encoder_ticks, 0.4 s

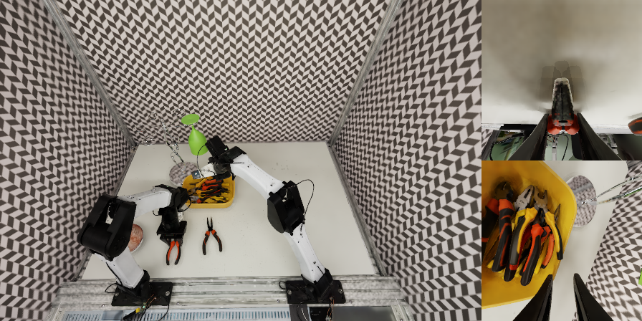R joints 40 132 125 -50 -1 -76, 442 68 134, 40 36 -85, 79 33 51, 31. L joints -20 101 55 -66 7 -18, 171 221 16, -41 1 -91, 0 -100 -2, 37. Camera -106 -51 869, 64 0 -77, -1 -100 -1
2502,3545,3470,1474,2035,1188,31,1823,3197,2669,1294,2132,1842,37

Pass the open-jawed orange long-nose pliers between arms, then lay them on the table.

2503,3551,3455,1498,2040,1197,32,1824,3197,2672,1294,2133,1844,67
